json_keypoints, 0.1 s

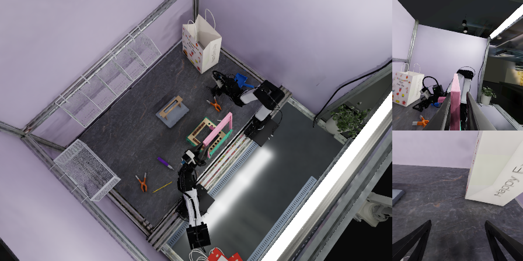R 380 -307 71, 91 0 -42, 1 -100 3, 91. L 118 75 375, 6 -89 45, -98 3 19, 24. Camera -11 290 1498, 18 -20 -96, -74 -67 0
{"right": {"points": [270.9, -306.5, 121.5, 379.3, -251.2, 69.7, 380.7, -362.1, 73.2]}, "left": {"points": [110.9, 182.0, 321.3, 96.2, 75.8, 379.5, 139.4, 74.4, 371.3]}}

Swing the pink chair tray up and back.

{"left": {"points": [85.7, 181.1, 314.6, 66.8, 72.6, 366.9, 109.8, 73.1, 365.8]}}
